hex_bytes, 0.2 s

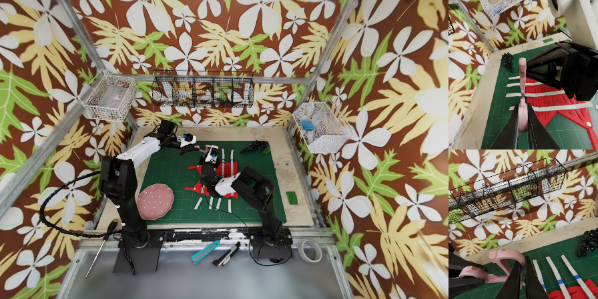R -54 681 509, 9 -6 99, 95 29 -7, 9. L -127 685 518, 90 43 7, -4 26 -97, 9. Camera 880, 2 80 60, 100 -2 0

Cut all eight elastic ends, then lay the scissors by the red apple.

8FC86A80F8227F6872FFF8D37A97FE810876807FFF
